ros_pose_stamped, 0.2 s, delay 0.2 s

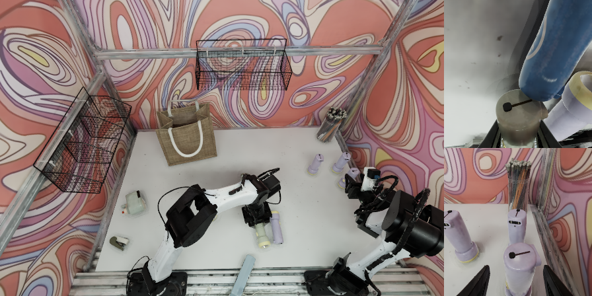R 362 -470 108, 98 -3 -19, -3 -100 1, 59. L 197 -63 36, -19 -17 -97, 17 -98 14, 36. Camera -94 65 882, 63 1 -78, -1 -100 -2
right_pose: {position: {x: 0.3618, y: -0.4703, z: 0.1083}, orientation: {x: 0.773, y: -0.008, z: 0.635, w: 0.011}}
right_gripper: {position: 0.0593}
left_pose: {position: {x: 0.1968, y: -0.0625, z: 0.0361}, orientation: {x: 0.989, y: 0.077, z: -0.103, w: 0.078}}
left_gripper: {position: 0.0360}

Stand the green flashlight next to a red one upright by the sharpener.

right_pose: {position: {x: 0.3263, y: -0.4406, z: 0.1292}, orientation: {x: 0.799, y: -0.001, z: 0.601, w: 0.001}}
right_gripper: {position: 0.0603}
left_pose: {position: {x: 0.2180, y: -0.0148, z: 0.1148}, orientation: {x: 0.993, y: 0.099, z: 0.019, w: 0.056}}
left_gripper: {position: 0.0000}
